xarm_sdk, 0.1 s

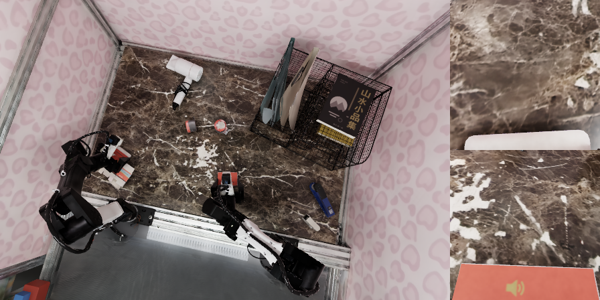R 210 -71 54, 77 14 -62, 22 -97 5, 81. L 233 406 25, 47 -29 -83, -45 -89 6, 78. Camera 159 -73 1068, 17 4 -98, 20 -98 0
right.set_servo_cartesian([209.7, -71.1, 54.4, 175.2, -51.5, 16.7])
right.set_gripper_position(717)
left.set_servo_cartesian([233.2, 405.6, 24.8, 176.0, -33.4, -24.7])
left.set_gripper_position(689)

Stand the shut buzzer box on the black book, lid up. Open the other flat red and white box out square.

right.set_servo_cartesian([228.3, -108.7, 104.8, 174.5, -52.0, 16.4])
right.set_gripper_position(619)
left.set_servo_cartesian([231.8, 389.1, 75.8, 171.5, -32.8, -23.1])
left.set_gripper_position(590)
